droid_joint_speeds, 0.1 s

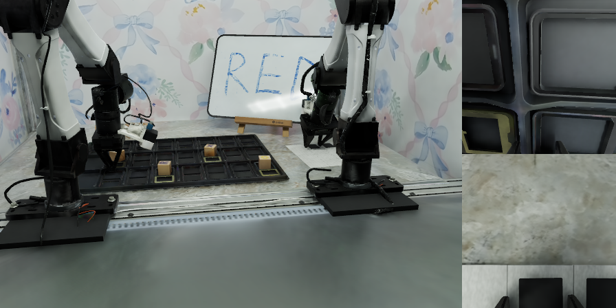R joints -7 93 41 -13 -4 -11, 334 -333 15, 43 2 -90, 7 -100 1, 43. L joints -18 81 40 -44 -3 71, 209 240 28, 7 1 -100, -100 0 -7, 27. Camera -756 90 373, 93 -15 -32, -16 -99 0

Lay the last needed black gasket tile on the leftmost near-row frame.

[0.03, 0.05, 0.05, -0.06, 0.06, 0.02, 0.75, 0.00, 0.00, 0.00, 0.00, 0.00, 0.00, 0.71]
